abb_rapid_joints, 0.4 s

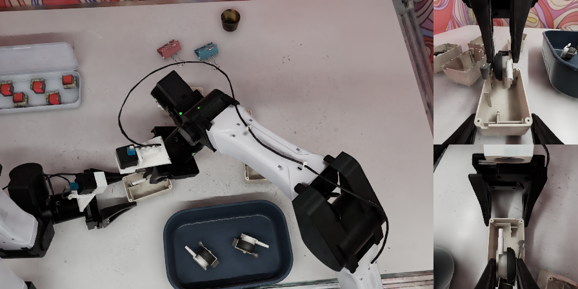R joints 44 123 98 -49 -35 -63, 271 91 85, -22 56 -80, 93 37 0, 21. L joints 2 111 11 63 68 34, 247 152 35, 33 -92 -20, -94 -33 0, 56. Camera 10 -15 878, 38 -2 -93, 1 -100 2
T_ROB_R: MoveAbsJ [44.5,123.5,98.0,-49.3,-34.6,-63.0], vmax, fine, tool0;
T_ROB_R: g_MoveTo 21.3;
T_ROB_L: MoveAbsJ [1.9,111.0,11.3,63.3,68.5,34.4], vmax, fine, tool0;
T_ROB_L: g_MoveTo 55.8;

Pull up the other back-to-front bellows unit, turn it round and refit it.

T_ROB_R: MoveAbsJ [44.5,123.9,98.3,-49.4,-35.2,-62.9], vmax, fine, tool0;
T_ROB_R: g_MoveTo 15.4;
T_ROB_L: MoveAbsJ [1.7,112.6,10.4,57.7,62.7,35.0], vmax, fine, tool0;
T_ROB_L: g_MoveTo 45.0;
